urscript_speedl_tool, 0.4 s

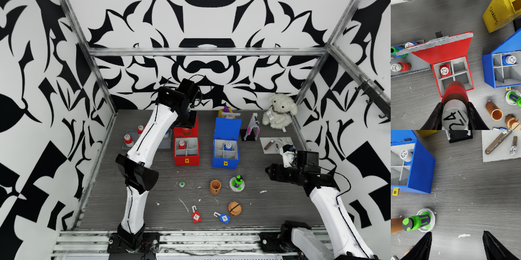R 354 750 381, -23 79 56, 97 26 4, 62. L -33 618 532, 10 92 38, 98 -2 -20, 27. Camera 892, 1 78 63, 100 -1 0

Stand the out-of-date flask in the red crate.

speedl(in_tool([0.000, 0.000, 0.000, 0.00, 0.00, 0.00]), a=5) # right
rq_move(79) # right
speedl(in_tool([-0.048, 0.068, 0.079, 0.00, -0.03, 0.03]), a=5) # left
rq_move(195) # left
